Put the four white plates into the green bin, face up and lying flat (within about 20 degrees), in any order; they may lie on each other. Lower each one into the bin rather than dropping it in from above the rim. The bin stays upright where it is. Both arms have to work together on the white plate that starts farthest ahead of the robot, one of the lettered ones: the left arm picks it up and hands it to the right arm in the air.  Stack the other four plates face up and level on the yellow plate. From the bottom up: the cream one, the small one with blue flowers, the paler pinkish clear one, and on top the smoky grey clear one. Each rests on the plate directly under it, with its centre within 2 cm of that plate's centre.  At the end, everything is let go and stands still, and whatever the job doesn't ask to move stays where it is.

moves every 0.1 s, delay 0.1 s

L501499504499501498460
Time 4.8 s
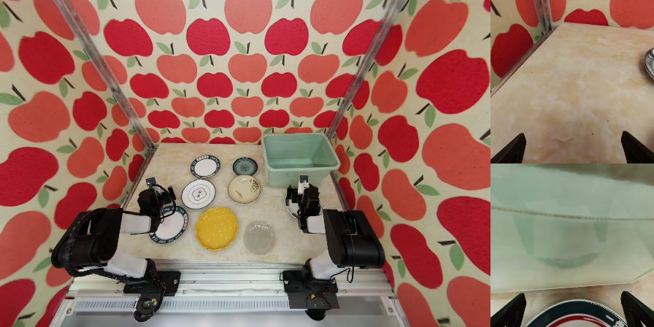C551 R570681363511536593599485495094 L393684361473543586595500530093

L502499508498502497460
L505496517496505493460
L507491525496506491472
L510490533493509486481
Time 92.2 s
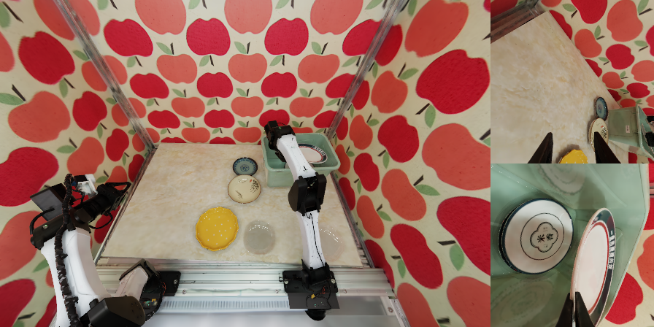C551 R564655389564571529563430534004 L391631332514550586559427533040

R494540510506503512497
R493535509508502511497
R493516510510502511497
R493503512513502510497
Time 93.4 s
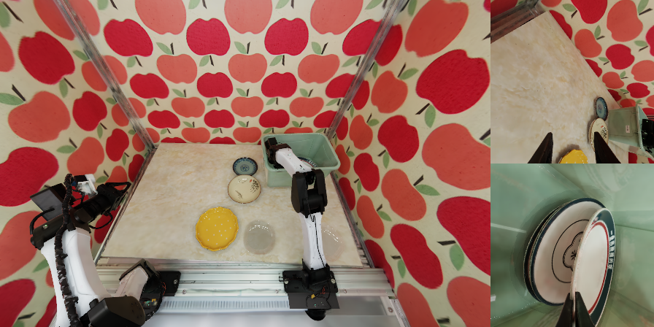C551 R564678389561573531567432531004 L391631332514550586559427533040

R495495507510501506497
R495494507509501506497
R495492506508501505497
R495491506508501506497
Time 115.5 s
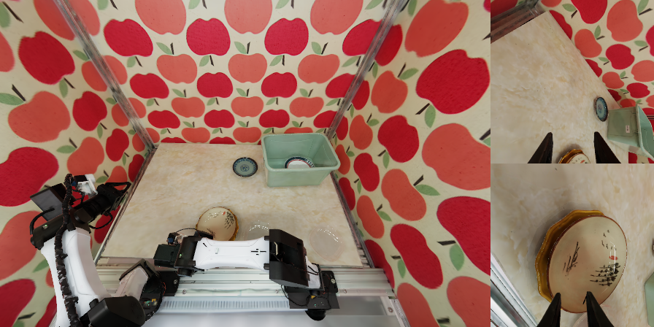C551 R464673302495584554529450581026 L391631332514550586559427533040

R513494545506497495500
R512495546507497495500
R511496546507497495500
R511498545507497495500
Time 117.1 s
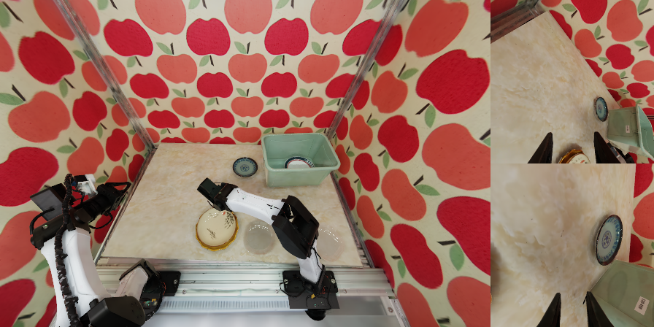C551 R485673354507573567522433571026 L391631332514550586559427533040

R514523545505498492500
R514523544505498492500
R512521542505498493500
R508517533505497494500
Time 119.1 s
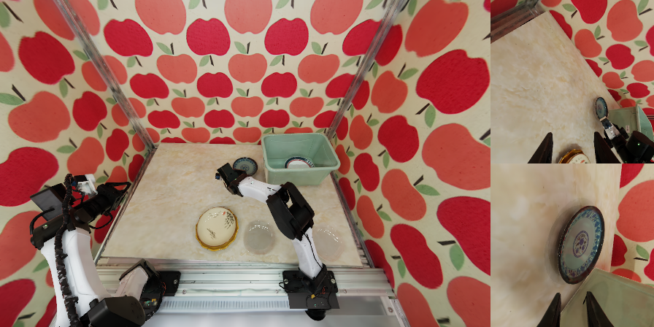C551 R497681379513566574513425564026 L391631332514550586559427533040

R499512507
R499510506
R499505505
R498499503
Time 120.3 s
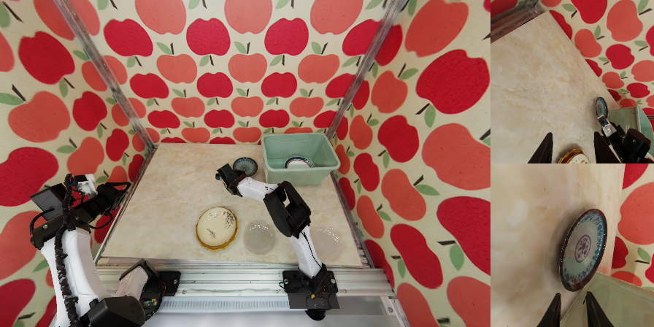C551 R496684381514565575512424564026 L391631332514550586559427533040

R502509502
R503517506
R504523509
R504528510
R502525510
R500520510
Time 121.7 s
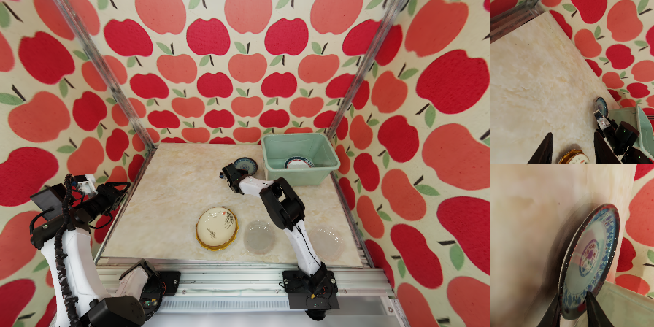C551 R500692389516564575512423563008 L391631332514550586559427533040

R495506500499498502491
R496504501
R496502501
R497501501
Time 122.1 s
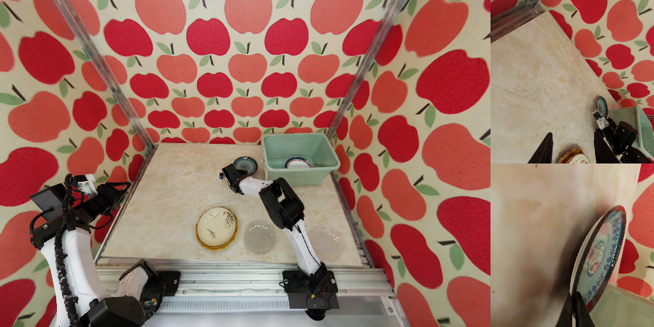C551 R499693389515565574512424564005 L391631332514550586559427533040

R498493500
R498485499
R495479491
R492472484501500500497
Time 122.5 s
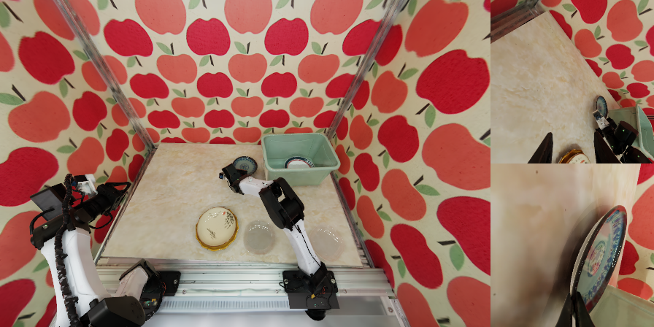C551 R499693389514566574512425565005 L391631332514550586559427533040

R490468478
R489462473
R493464479504502501497
R501471486504503500497
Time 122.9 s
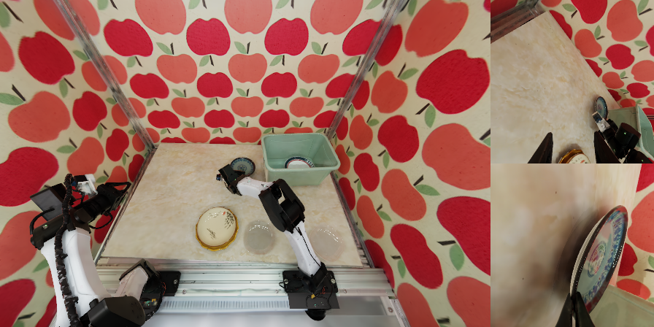C551 R494689384512566574510425566005 L391631332514550586559427533040

R508480492503504499497
R510485494502505499497
R510485495502504499497
R509484495503504499497
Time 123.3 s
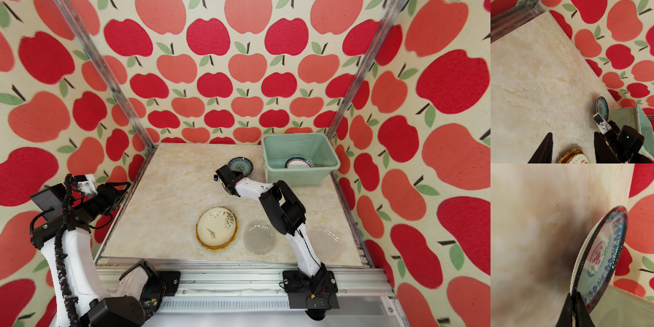C551 R493688382512566574510425565005 L391631332514550586559427533040

R507484496503503500497
R504486498502502501497
R501491500
hold
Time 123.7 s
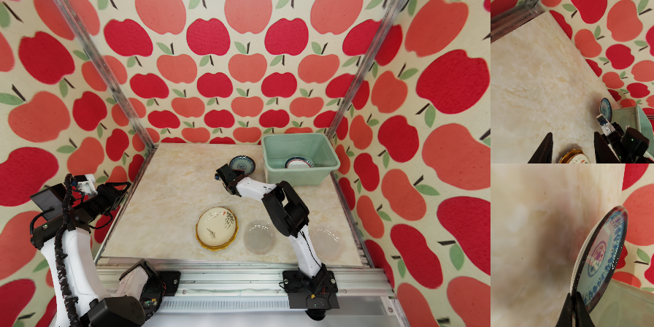C551 R495683382514564575512423563005 L391631332514550586559427533040

R499503499
R499503500
R499503501
R499503501
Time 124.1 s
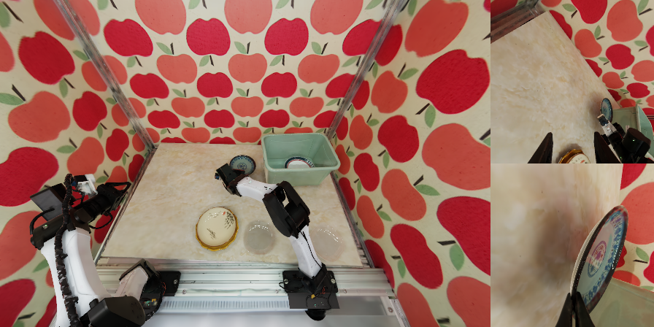C551 R496683381514564575512423563005 L391631332514550586559427533040

R498503500
R498502500
R499502501
R499502501
R499502501
R496502497
R495501494
R493499488500499499497
R492497482
R488494470499498499497
R488490461499498499497
R489484457500498499497
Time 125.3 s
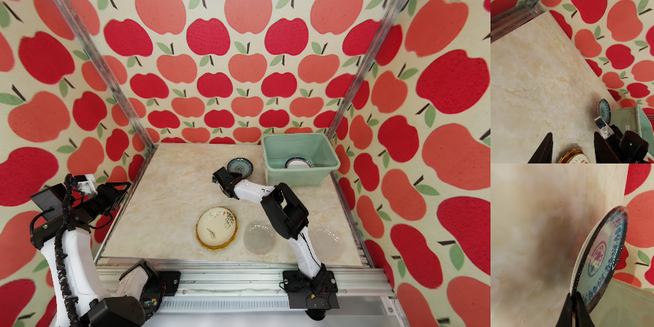C551 R491685374513566574509425565005 L391631332514550586559427533040

R489480457501498500497
R492481458501498500497
R494484458501499499497
R496487457501499498497
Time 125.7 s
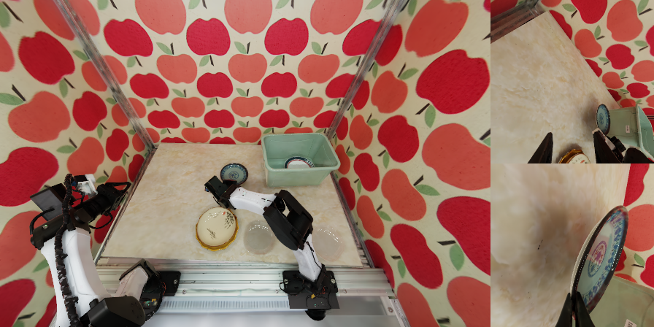C551 R485679361508566575506425566005 L391631332514550586559427533040

R496488457501499498497
R497489456501498498497
R498488456501499498497
R499488456501499498497
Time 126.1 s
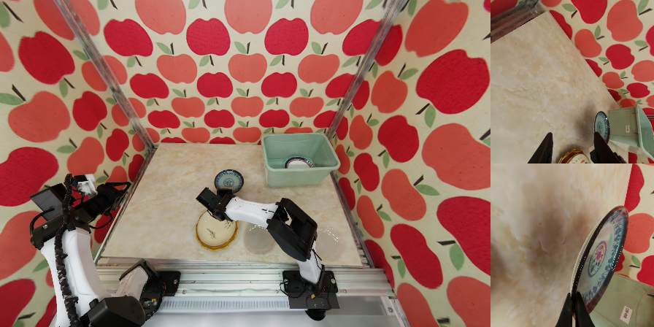C551 R480676347504566575502425566005 L391631332514550586559427533040

R500489457501498498497
R502491456501498498497
R503492457501498498497
R503493457502498498497
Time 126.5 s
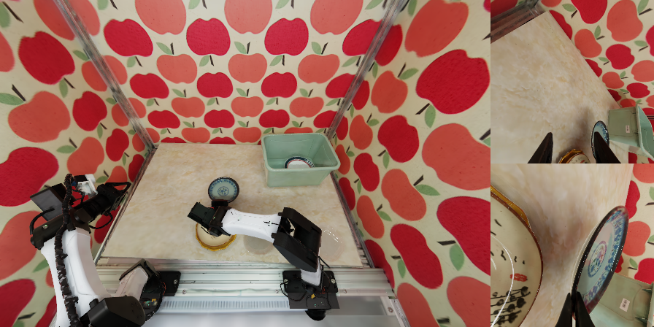C551 R476674333499566575499425566005 L391631332514550586559427533040

R503494457502498498497
R504496457502498497497
R505498458502498497497
R507503459502498497497
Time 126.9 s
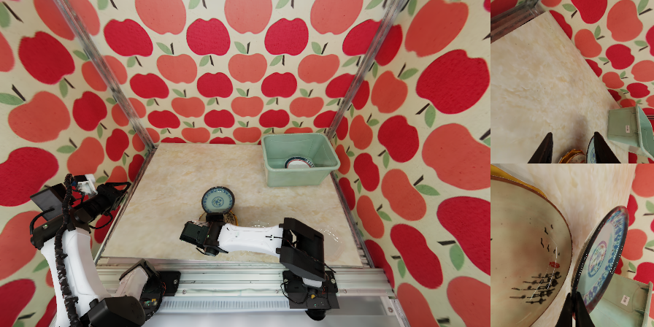C551 R472673318493566575495425566005 L391631332514550586559427533040

R508507461502498497497
R510506475502500497497
R510509481502500497497
R510512485503501496497
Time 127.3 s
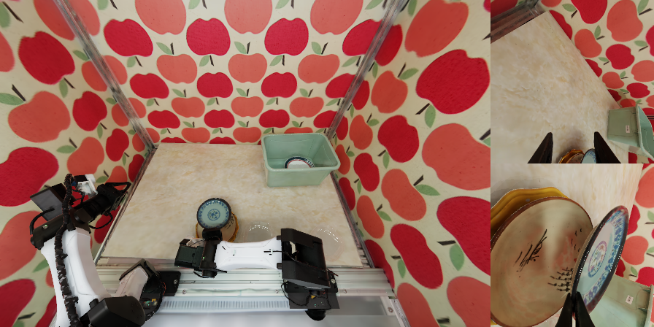C551 R470675306489567574493426566004 L391631332514550586559427533040

R510516485503501495497
R509515488503500495497
R509518491503500494497
R511520495503501493497
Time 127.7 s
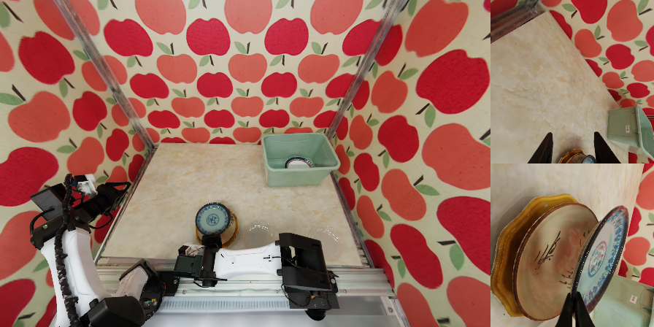C551 R471677302488567573493426567004 L391631332514550586559427533040

R509519496503501493497
R509517496503501494497
R509516498503501494497
R509517500503501494497
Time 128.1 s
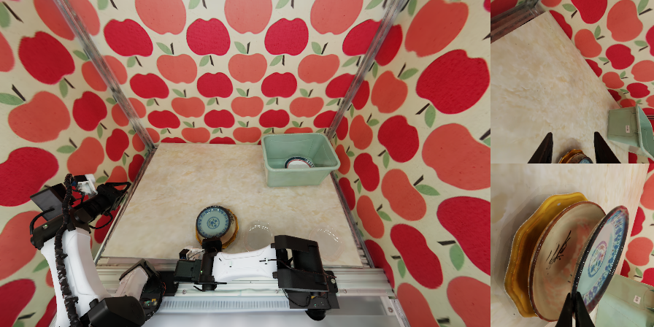C551 R471679300489567573492426567004 L391631332514550586559427533040

R509518501503501494497
R510517501503500494497
R510516501503500494497
R509513501503500494497
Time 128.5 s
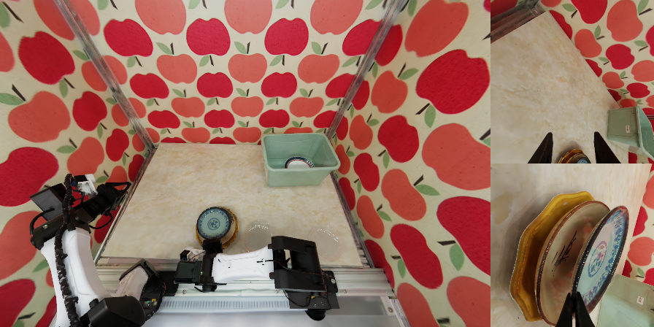C551 R471682300489567573492426567004 L391631332514550586559427533040

R508510501503500494497
R508510501503500494497
R509510501503500494497
R509510501503500494497
R509510501503500493497
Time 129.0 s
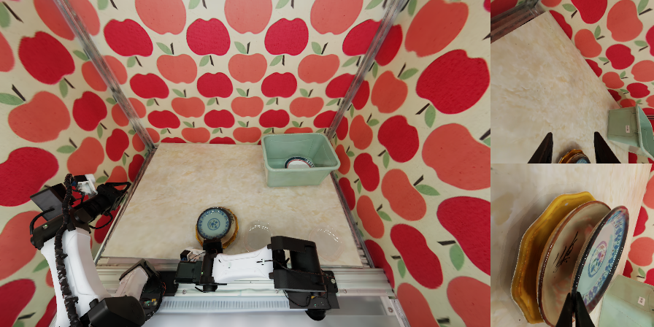C551 R471683300489567574492426566004 L391631332514550586559427533040

R508509501503500494497
R507505501502500496497
R505501502502500497497
R503499501
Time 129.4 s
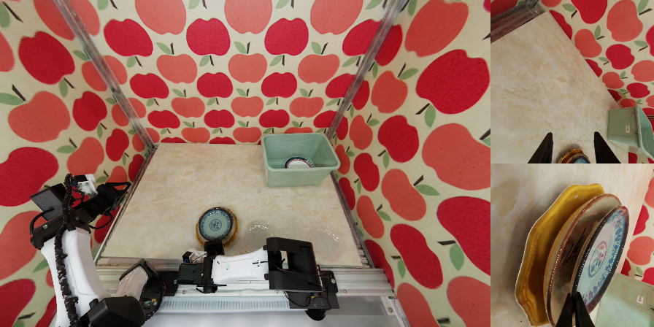C551 R473685300492566575489425565004 L391631332514550586559427533040

R501498501
hold
hold
hold
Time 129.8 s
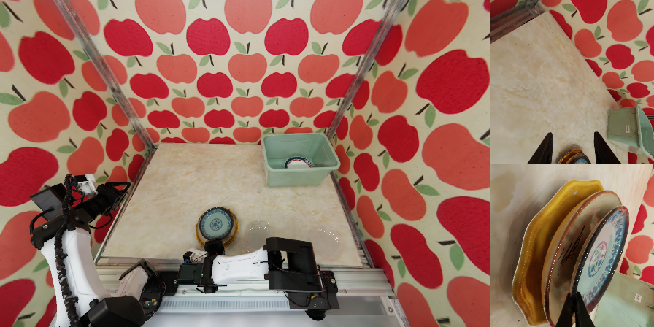C551 R473685300492565575489424564004 L391631332514550586559427533040

R498501500
R498503499
R498504499
R498505499
R498503501500500500514
R498500503500500501511
R498498501499500501508
R499498498
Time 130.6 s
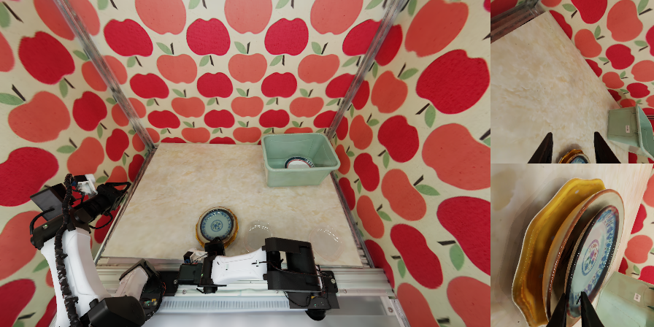C551 R473685300493565576488424564015 L391631332514550586559427533040

R499495494
R500491491
R500486486
R501482482
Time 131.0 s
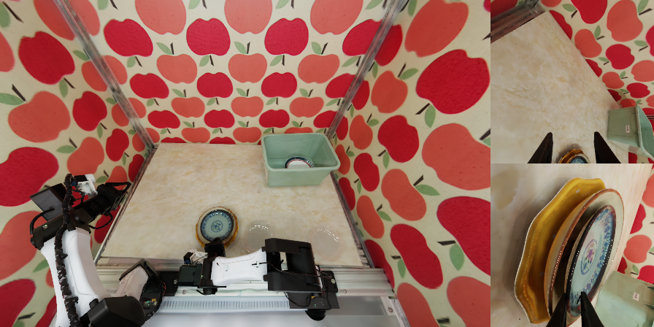C551 R473684299493564576487424563015 L391631332514550586559427533040

R502473482498501503512
R503465483497501503512
R503470489497502503507
R503479494497502503500
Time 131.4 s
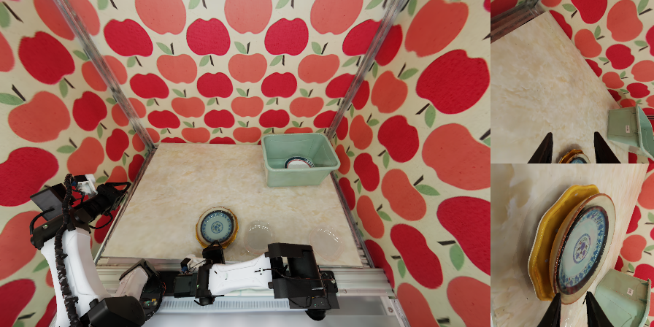C551 R473677294492564576487423563026 L391631332514550586559427533040

R504490498497502502500
R504494499497501501500
R502494498497501502500
R501494498497501502500
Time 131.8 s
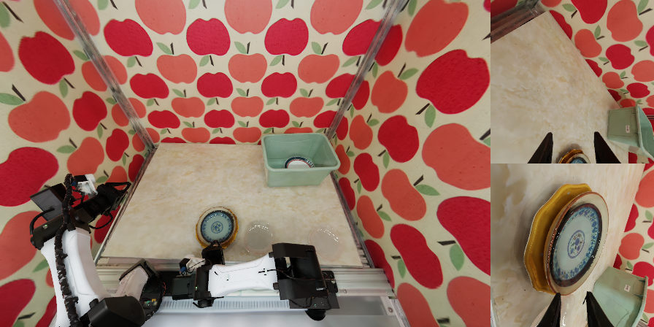C551 R474676294493564577487423563026 L391631332514550586559427533040

R500495498497501502500
R499496498497500502500
R498498498498500502500
R499500498
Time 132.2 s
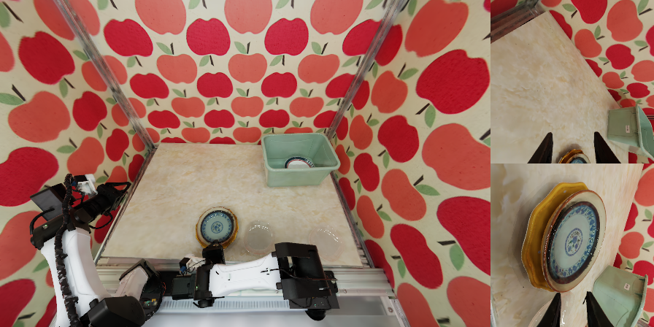C551 R474674293492565576489424564026 L391631332514550586559427533040

R499502499
R499502499
hold
hold
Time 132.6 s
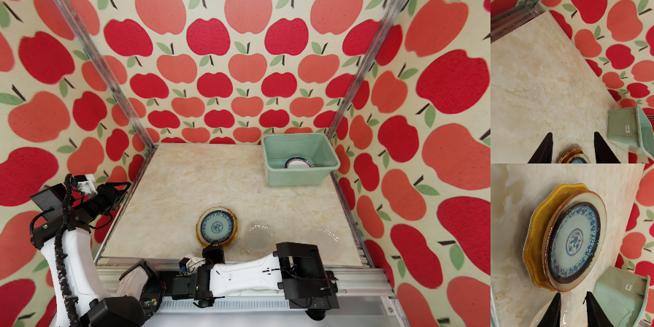C551 R474675293492565575489424565026 L391631332514550586559427533040

hold
R503498502499503501500
R508496503499506502500
R517493506499511503500
R526491508499515504500
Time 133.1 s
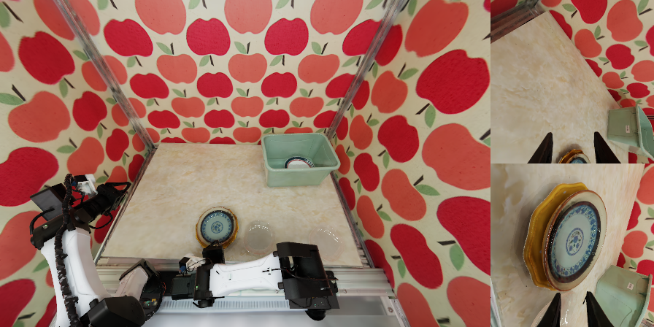C551 R475674293494566575493425565026 L391631332514550586559427533040

R537491514499521504500
R544492518499525505500
R549497519499527504500
R552501519498528503500
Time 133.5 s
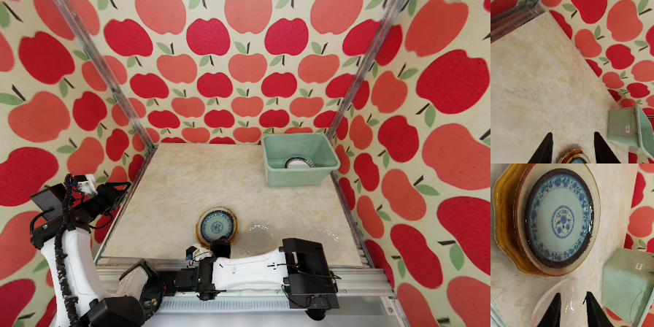C551 R484671297505567574513426566026 L391631332514550586559427533040

R555506517498528501500
R557509516498528500500
R557510514499528499500
R556509513499528499500
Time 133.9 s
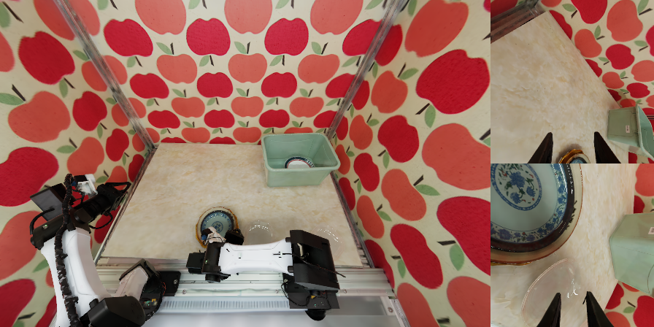C551 R498672303522569569535428560026 L391631332514550586559427533040

R555509512499528499500
R555509511499528499500
R556509509499528499500
R555508507499527498500
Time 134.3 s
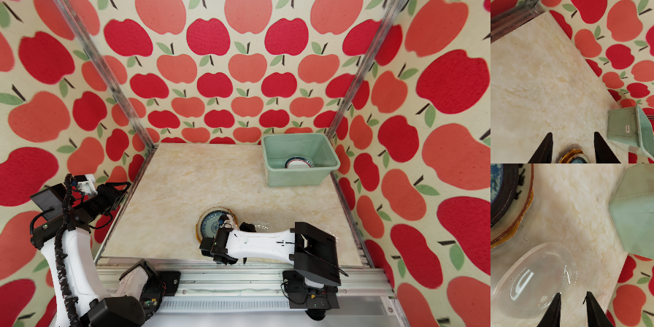C551 R512674308539570560554430547026 L391631332514550586559427533040

R554508505499527498500
R553508504499527498500
R553508502499527498500
R553508501498527497500
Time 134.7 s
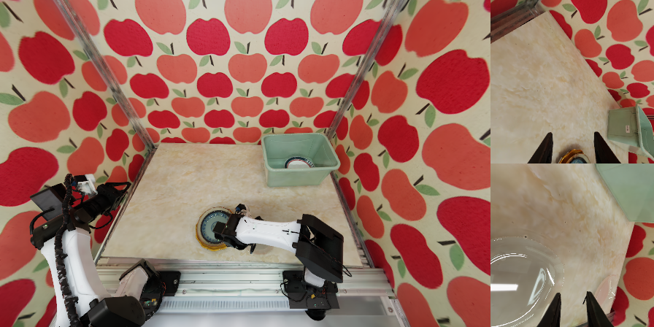C551 R525677312552572547568432528026 L391631332514550586559427533040

R552507499498527497500
R551507497498527497500
R550507495498526497500
R549506494497526497500
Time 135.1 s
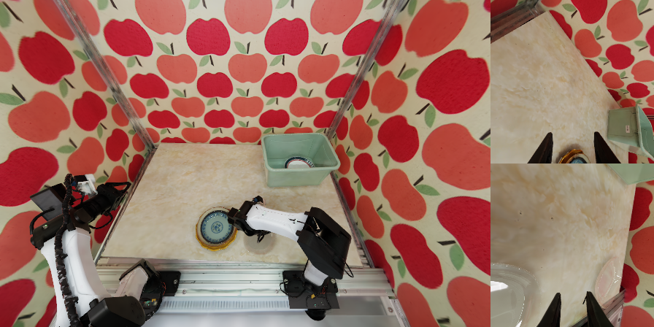C551 R540679314562573529575434503026 L391631332514550586559427533040

R548506493497526497500
R547506492497526498500
R547507489497526498500
R545507489497526498500
